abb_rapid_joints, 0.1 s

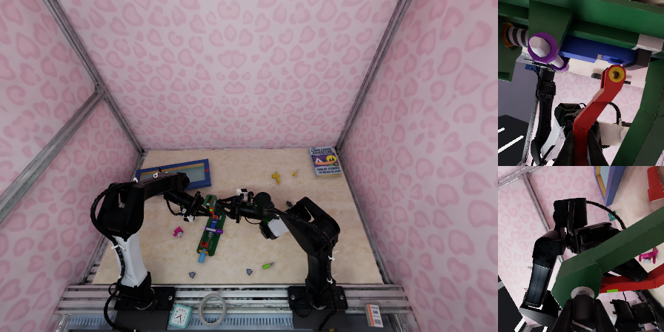R joints 36 109 38 70 -41 110, 296 48 160, 22 97 -1, -35 7 -93, 20. L joints -11 116 75 -64 65 -87, 289 95 103, -29 -87 -41, 95 -21 -23, 12. Camera -114 -80 884, 64 1 -77, 0 -100 -2
T_ROB_R: MoveAbsJ [35.9,109.0,38.5,70.3,-40.9,110.3], vmax, fine, tool0;
T_ROB_R: g_MoveTo 20.4;
T_ROB_L: MoveAbsJ [-10.9,116.2,74.9,-63.8,64.7,-87.1], vmax, fine, tool0;
T_ROB_L: g_MoveTo 12.5;

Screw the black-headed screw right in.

T_ROB_R: MoveAbsJ [36.0,109.7,39.4,70.3,-41.2,114.6], vmax, fine, tool0;
T_ROB_R: g_MoveTo 17.2;
T_ROB_L: g_MoveTo 0.0;
